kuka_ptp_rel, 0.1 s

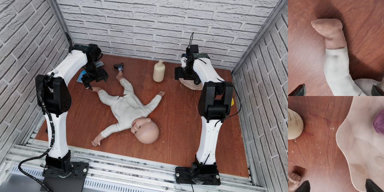R joints 3 126 111 -53 -5 0, 517 -261 111, 35 11 -93, 9 -99 -8, 65. L joints -9 127 117 -78 3 -46, 431 220 120, 3 -6 -100, 59 -81 7, 78. Camera -118 -47 846, 56 1 -83, 4 -100 2

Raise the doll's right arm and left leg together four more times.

R: PTP_REL {A1 1.69, A2 -0.79, A3 -0.97, A4 -0.90, A5 1.06, A6 3.69}
R: GRIP(66.1)
L: GRIP(78.1)
